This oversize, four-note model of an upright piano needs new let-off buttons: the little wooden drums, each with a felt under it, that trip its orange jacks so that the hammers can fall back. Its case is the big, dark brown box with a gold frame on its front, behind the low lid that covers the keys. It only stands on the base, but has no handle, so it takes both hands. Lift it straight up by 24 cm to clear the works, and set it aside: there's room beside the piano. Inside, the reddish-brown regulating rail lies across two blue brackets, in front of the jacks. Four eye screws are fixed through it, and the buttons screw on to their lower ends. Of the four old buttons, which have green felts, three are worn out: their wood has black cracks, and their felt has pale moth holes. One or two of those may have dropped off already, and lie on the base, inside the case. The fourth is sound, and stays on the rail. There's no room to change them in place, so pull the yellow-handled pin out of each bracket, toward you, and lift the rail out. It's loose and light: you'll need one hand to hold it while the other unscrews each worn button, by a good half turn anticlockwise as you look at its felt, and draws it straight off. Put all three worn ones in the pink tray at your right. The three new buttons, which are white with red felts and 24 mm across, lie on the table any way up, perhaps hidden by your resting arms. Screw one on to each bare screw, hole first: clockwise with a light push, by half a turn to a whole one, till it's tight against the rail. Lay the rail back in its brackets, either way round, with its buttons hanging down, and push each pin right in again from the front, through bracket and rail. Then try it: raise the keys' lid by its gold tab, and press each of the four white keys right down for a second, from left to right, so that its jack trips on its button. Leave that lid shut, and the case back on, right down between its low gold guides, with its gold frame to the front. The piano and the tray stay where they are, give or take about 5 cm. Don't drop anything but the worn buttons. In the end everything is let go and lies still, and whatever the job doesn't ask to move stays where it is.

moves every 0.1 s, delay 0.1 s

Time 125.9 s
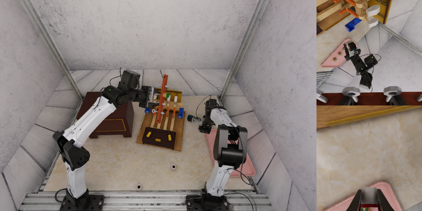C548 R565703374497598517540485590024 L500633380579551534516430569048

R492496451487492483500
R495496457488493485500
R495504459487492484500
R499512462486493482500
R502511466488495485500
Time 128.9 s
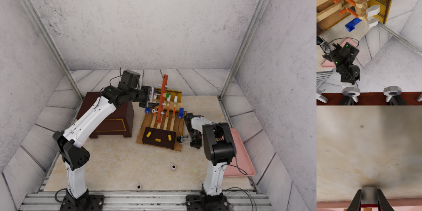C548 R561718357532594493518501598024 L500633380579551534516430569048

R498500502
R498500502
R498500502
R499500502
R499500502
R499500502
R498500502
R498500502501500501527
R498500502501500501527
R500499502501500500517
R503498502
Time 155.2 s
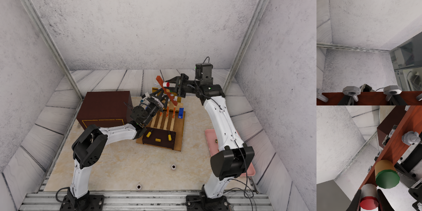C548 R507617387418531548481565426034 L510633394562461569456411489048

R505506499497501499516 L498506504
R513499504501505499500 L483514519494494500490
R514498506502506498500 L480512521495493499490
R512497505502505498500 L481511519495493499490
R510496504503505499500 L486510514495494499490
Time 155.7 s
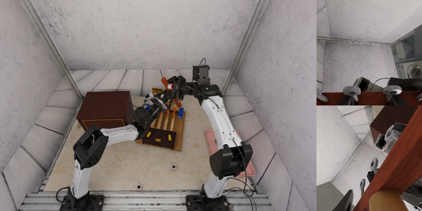C548 R506620386417533544483561423050 L512632392565461565456411489048

R506495502503503499500 L493510507496496499490
R503494500503501500500 L498508503497498499490
R501489498504500500500 L500506500
R500489498504500501500 L502504499
R500489498504500501500 L502504499
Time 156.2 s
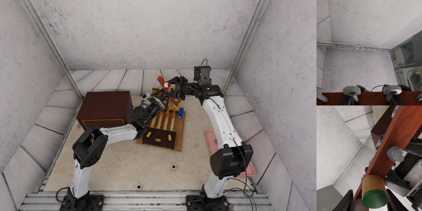C548 R508621387418534546482561423050 L509634394561462570455411490048

R499490498504500501500 L502503499
R499494500 L502502500
R499498501 L502502500
R499501501 L502502500
R499502501
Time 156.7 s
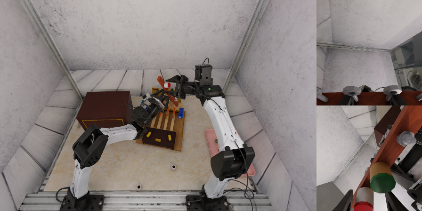C548 R508618387418532548481564425050 L510634394561462570455411490048

R499503501
R499503501
R500503501
R500503501
R500503501
R500503500
R500503501
R501503503
R502503505
R502503505
R501503504
R501502504
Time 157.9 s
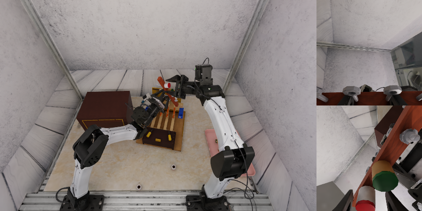C548 R508618387418532548481564425050 L510635394561462570456411491048

R501501503
R501501503
R500501503
R500501502
hold
R500498499
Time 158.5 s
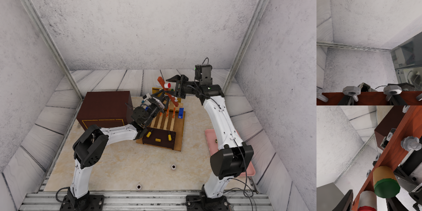C548 R508619388419532548481563425050 L510635394561462570456411491048

R500498499
hold
hold
hold
hold
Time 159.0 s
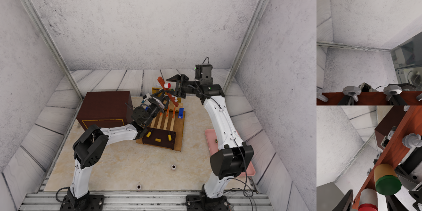C548 R508619388418532548481563425050 L510635394561462570456411491048

R500501500499500500495
R500501500499500500495
R500500500500500500494
hold
hold
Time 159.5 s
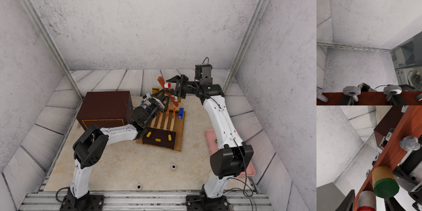C548 R508619388418532547481563424043 L510634394561462570456411490048

hold
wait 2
R500499500518493490500
R500499500537487480500
R500499500552481472500
R500501500559478468500
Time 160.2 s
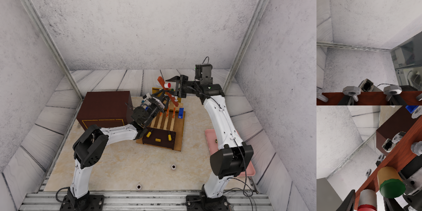C548 R508619388418532548498581441043 L510634394561462570456411490048

R500501500562477466500
R501501501565477465500
R501502502566477464500 L499497499
R501503502566477464500 L499497499
R501503502566477464500 L499497499
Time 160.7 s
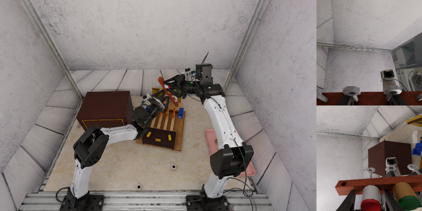C548 R508618388417531547543589516043 L510635395561463570456411491048

R501502502566477464500 L499497499
R501503502548484474514 L499497499
R501503502530490483514 L499497499
R501503502515496491508 L499497499
R501503502507499495500 L499497499
